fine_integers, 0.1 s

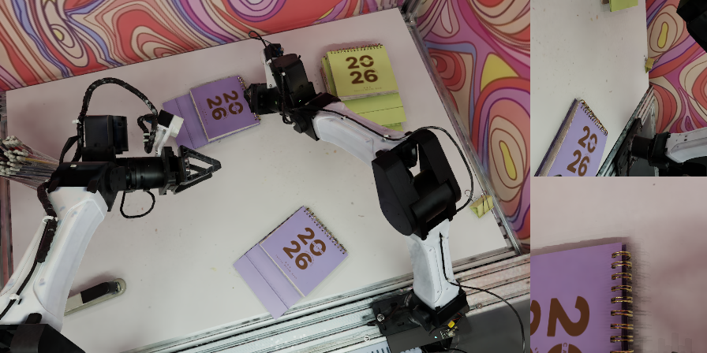R 571 -86 47, 66 39 -65, 12 -90 -42, 48. L 361 57 176, -5 -91 -41, -11 -40 91, 60. Camera 142 4 790, 28 -7 -96, -25 -97 0
57123,-8638,4655,-25019,642,-9821,4836,36054,5699,17552,19840,-1392,192,5967

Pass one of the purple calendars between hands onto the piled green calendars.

58167,-7867,4258,-24907,868,-10091,4888,36060,5703,17541,19837,-1412,207,6024
